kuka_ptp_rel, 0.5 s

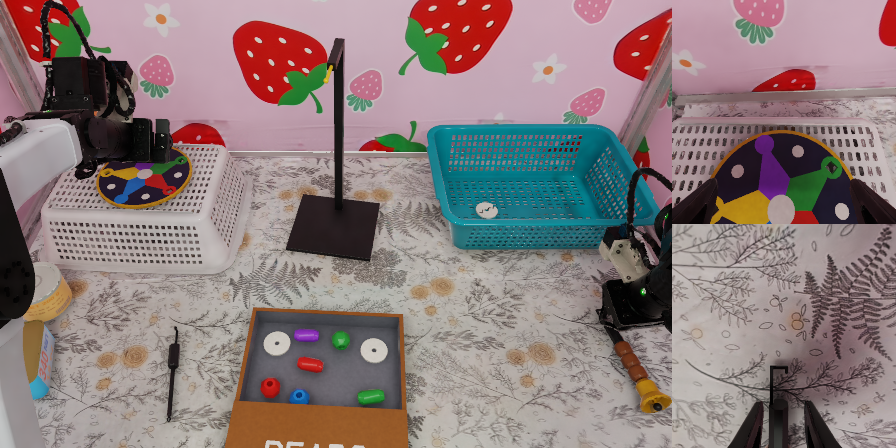R joints -23 102 58 -31 -7 -29, 336 -423 30, 30 2 -95, 11 -99 1, 32. L joints 4 120 99 -19 5 5, 583 331 171, 77 -3 -64, -5 -100 0, 94. Camera -119 0 714, 69 1 -73, 1 -100 0

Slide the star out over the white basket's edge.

R: PTP_REL {A1 2.06, A2 6.70, A3 7.96, A4 -9.20, A5 4.35, A6 1.68}
L: GRIP(95.0)
